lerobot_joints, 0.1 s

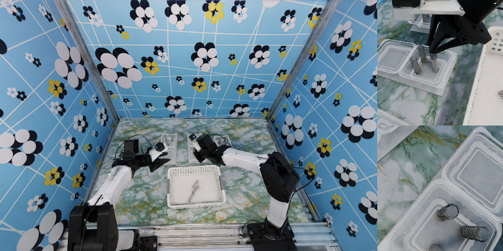R joints 38 109 72 -13 10 -4, 409 -27 98, 61 25 -75, 55 -82 17, 15. L joints -4 82 53 -19 54 49, 330 146 190, 32 -83 -45, -94 -32 -8, 35. Camera -74 84 878, 66 -7 -75, -10 -99 1
{"right_j1.pos": 38.0, "right_j2.pos": 108.9, "right_j3.pos": 72.2, "right_j4.pos": -12.9, "right_j5.pos": 9.8, "right_j6.pos": -3.8, "right_grip.pos": 16, "left_j1.pos": -4.0, "left_j2.pos": 81.9, "left_j3.pos": 52.6, "left_j4.pos": -19.1, "left_j5.pos": 53.8, "left_j6.pos": 48.6, "left_grip.pos": 37}

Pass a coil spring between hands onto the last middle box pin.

{"right_j1.pos": 37.1, "right_j2.pos": 109.5, "right_j3.pos": 72.5, "right_j4.pos": -13.3, "right_j5.pos": 9.1, "right_j6.pos": 9.5, "right_grip.pos": 0, "left_j1.pos": -4.0, "left_j2.pos": 81.9, "left_j3.pos": 52.6, "left_j4.pos": -19.1, "left_j5.pos": 53.8, "left_j6.pos": 48.6, "left_grip.pos": 37}
